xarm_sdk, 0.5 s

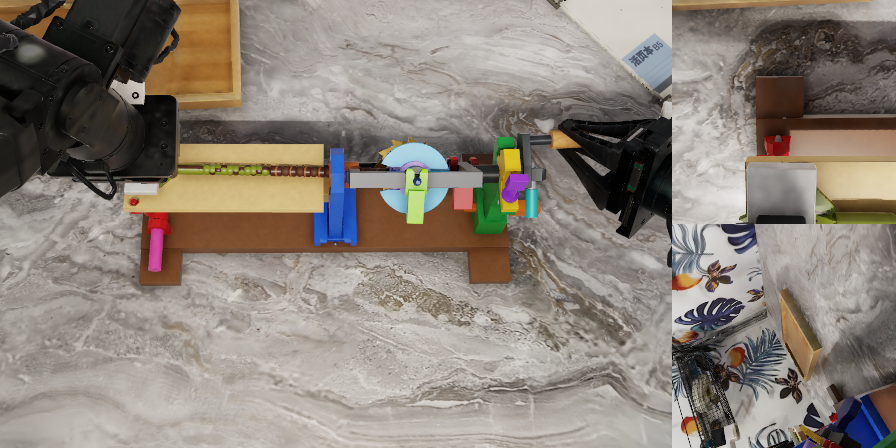R 360 -237 126, 61 73 -32, -47 0 -89, 16. L 331 154 137, 28 -4 -96, 0 -100 4, 21. Camera -4 -6 834, 36 -2 -93, 1 -100 3
right.set_servo_cartesian([360.5, -236.9, 126.2, -109.9, 19.8, -46.7])
right.set_gripper_position(149)
left.set_servo_cartesian([331.0, 153.8, 136.8, 177.7, -16.4, 0.7])
left.set_gripper_position(193)

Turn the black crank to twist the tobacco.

right.set_servo_cartesian([361.3, -239.2, 117.8, -113.0, 21.2, -49.3])
right.set_gripper_position(128)
left.set_servo_cartesian([323.5, 159.7, 118.7, 179.9, -13.6, 0.6])
left.set_gripper_position(0)
